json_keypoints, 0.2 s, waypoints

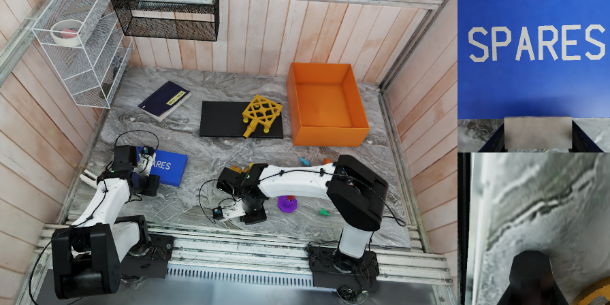R 118 -24 18, -1 -2 -100, 96 28 -1, 29. L 199 318 26, 41 -6 -91, -14 -99 0, 50. Camera -186 33 894, 52 3 -85, 7 -100 1
{"right": {"points": [118.9, -22.0, 138.1, 94.7, -30.7, 18.4, 141.5, -16.9, 17.9]}, "left": {"points": [149.5, 325.0, 135.2, 193.9, 283.4, 26.0, 203.5, 352.8, 25.9]}}

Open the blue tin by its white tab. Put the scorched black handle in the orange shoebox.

{"right": {"points": [118.9, -21.9, 147.9, 96.3, -29.9, 28.2, 140.2, -17.0, 27.7]}, "left": {"points": [150.4, 325.2, 139.9, 194.8, 284.7, 30.6, 204.1, 352.0, 30.5]}}
